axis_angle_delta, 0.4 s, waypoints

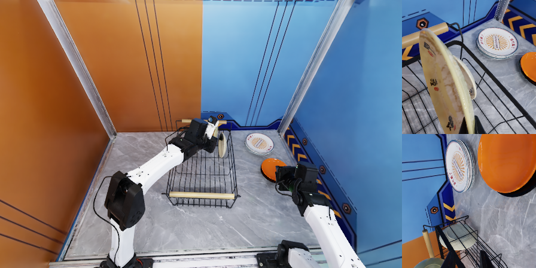R 314 -341 191, 83 -1 -56, -55 3 -83, 21. L 451 -56 254, 62 -57 -55, -64 -77 7, 5. Camera -99 34 852, 70 -4 -71, -4 -100 1

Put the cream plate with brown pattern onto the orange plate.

right position: -3.3 6.5 9.6; rotation: -0.02 0.35 0.94 16.6; gripper: 2.8
left position: -4.7 3.7 1.8; rotation: 0.54 -0.55 -0.63 39.1; gripper: 0.0
